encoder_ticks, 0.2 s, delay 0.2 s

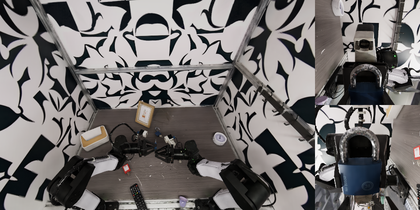R joints 30 85 25 57 -56 89, 219 -10 203, 5 100 -3, -2 -3 -100, 42. L joints -27 93 33 59 60 -89, 255 6 208, 3 -100 -2, 1 -2 100, 37. Camera -62 -17 877, 70 0 -72, -2 -100 -2
2392,3018,2329,2701,1414,3061,42,1740,3102,2426,2724,2732,1030,37

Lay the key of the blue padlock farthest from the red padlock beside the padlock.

2393,3019,2342,2691,1427,3048,42,1740,3102,2426,2724,2732,1030,0
